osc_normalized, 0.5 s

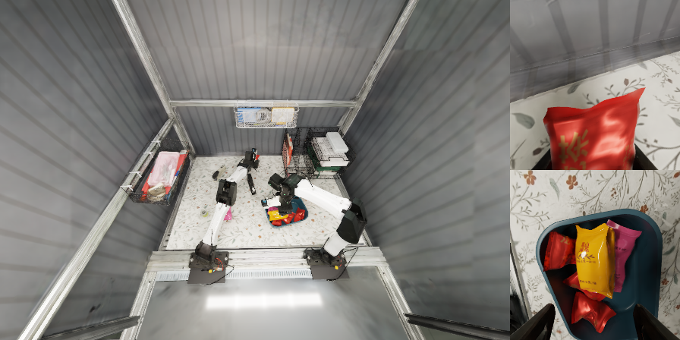R 217 -83 140, -1 5 -100, 100 7 0, 69. L 677 55 25, 77 -29 -57, -35 -94 1, 49. Camera -114 66 882, 63 -1 -78, -2 -100 0

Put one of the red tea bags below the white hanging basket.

[0.000, 0.000, 0.000, 0.000, 0.000, 0.000, -0.58, -0.001, 0.001, -0.002, 0.000, 0.000, 0.000, 0.11]
